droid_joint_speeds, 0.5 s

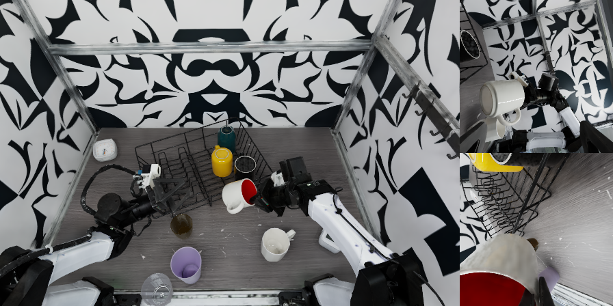R joints 16 72 52 -40 -33 53, 265 -137 172, 27 64 -72, -37 -62 -69, 7. L joints -24 72 20 65 42 -86, 260 69 259, 40 -91 14, -25 4 97, 95. Camera -121 -56 889, 63 -1 -78, -1 -100 0

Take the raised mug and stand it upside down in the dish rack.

[0.11, -0.04, -0.49, 1.20, -0.20, 0.87, 1.00, 0.00, 0.00, 0.00, 0.00, 0.00, 0.00, 0.00]
